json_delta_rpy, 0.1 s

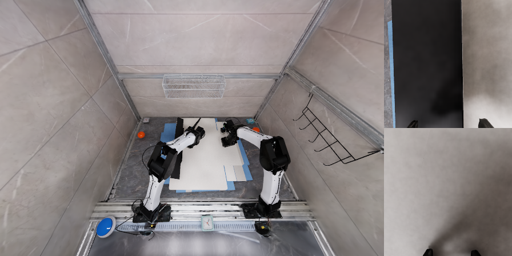R 419 -191 33, 16 5 -99, 26 -97 0, 35. L 420 148 81, 42 50 -76, -3 -83 -56, 49. Camera -42 90 799, 64 -2 -77, -3 -100 0

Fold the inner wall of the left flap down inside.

{"right": {"position": {"x": 0.4, "y": 0.1, "z": 0.0}, "grip": 0.37}, "left": {"position": {"x": 0.5, "y": -0.1, "z": 9.4}, "rotation": {"roll": -3.4, "pitch": 1.1, "yaw": 0.3}, "grip": 0.77}}
